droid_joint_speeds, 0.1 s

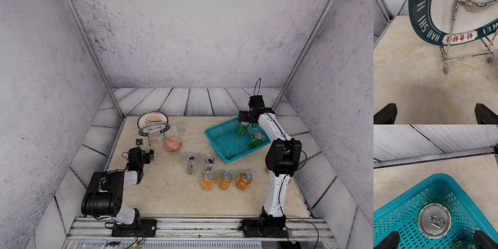R joints 0 124 115 -43 6 7, 569 -326 171, 61 -11 -79, -17 -99 0, 82. L joints 1 88 24 35 -5 0, 384 325 81, 87 9 -48, 8 -100 -6, 88. Camera -125 53 898, 66 1 -75, 0 -100 -1

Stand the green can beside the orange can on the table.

[0.00, 0.12, -0.08, 0.20, 0.00, 0.00, 0.07, 0.00, 0.00, 0.00, 0.00, 0.00, 0.00, 0.00]
